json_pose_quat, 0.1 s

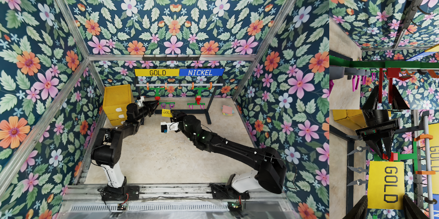R 342 16 274, 84 49 -24, 28 -2 96, 51. L 466 107 242, 64 -77 3, -5 1 100, 16. Camera -117 68 886, 63 -1 -77, -1 -100 0
{"right": {"position": [0.342, 0.016, 0.274], "rotation": [0.263, 0.444, 0.650, 0.557], "gripper": 0.051}, "left": {"position": [0.466, 0.107, 0.242], "rotation": [0.672, 0.657, 0.226, 0.256], "gripper": 0.016}}

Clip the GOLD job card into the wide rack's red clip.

{"right": {"position": [0.367, 0.053, 0.333], "rotation": [0.297, 0.358, 0.622, 0.630], "gripper": 0.045}, "left": {"gripper": 0.002}}
